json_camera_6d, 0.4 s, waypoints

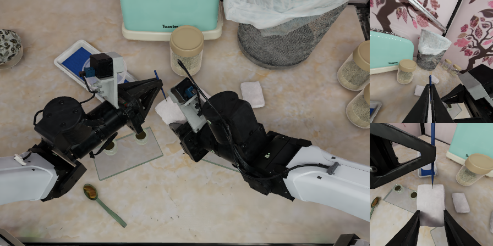R -5 -4 639, -58 -28 77, 71 -62 32, 44. L -58 -73 597, 74 -60 31, 64 46 -62, 2. Camera 695, 3 -43 -90
{"right": {"position": [-0.005, -0.004, 0.639], "rotation": [-0.391, -0.731, -0.559, 0.714, -0.624, 0.317], "gripper": 0.044}, "left": {"position": [-0.058, -0.073, 0.597], "rotation": [-0.228, -0.656, -0.720, 0.637, 0.459, -0.620], "gripper": 0.002}}

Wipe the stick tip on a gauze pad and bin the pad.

{"right": {"position": [-0.005, -0.004, 0.639], "rotation": [-0.391, -0.731, -0.559, 0.714, -0.624, 0.317], "gripper": 0.033}, "left": {"position": [-0.061, -0.072, 0.599], "rotation": [-0.215, -0.664, -0.716, 0.638, 0.460, -0.618], "gripper": 0.000}}
